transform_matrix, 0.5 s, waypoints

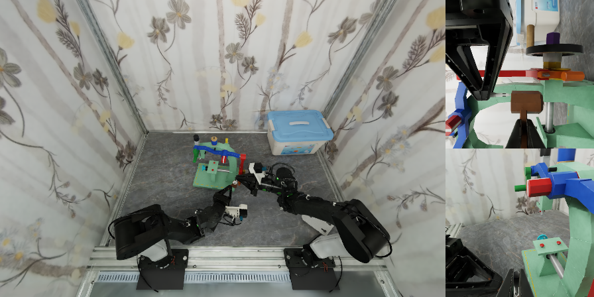R 267 -12 213, 29 96 -5, 96 -29 -6, 6. L 239 29 169, 88 -47 -4, -4 1 -100, 6. Camera -126 60 897, 63 0 -78, 0 -100 0
right matrix: 0.074 0.955 0.287 0.267 0.032 -0.290 0.956 -0.012 0.997 -0.061 -0.052 0.213; gripper: 0.006
left matrix: -0.474 -0.039 0.880 0.239 -0.880 0.009 -0.474 0.029 0.011 -0.999 -0.038 0.169; gripper: 0.006

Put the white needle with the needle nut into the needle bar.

right matrix: -0.028 0.966 0.258 0.264 -0.017 -0.258 0.966 -0.007 0.999 0.023 0.024 0.227; gripper: 0.000
left matrix: -0.469 -0.037 0.882 0.240 -0.883 0.004 -0.469 0.030 0.014 -0.999 -0.034 0.170; gripper: 0.000
